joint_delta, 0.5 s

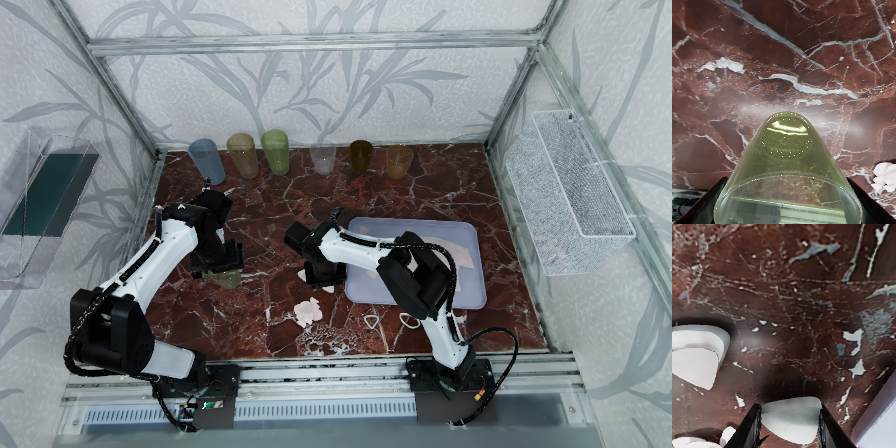R joints 51 119 85 -56 0 43, 240 -9 21, -2 -1 -100, 14 -99 1, 37. L joints -14 85 66 -71 0 -27, 240 243 121, -1 0 -100, 22 -98 0, 72. Camera -132 -36 963, 51 0 -86, -2 -100 -1

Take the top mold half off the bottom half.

R498505496512503489487 L500500500500500500480
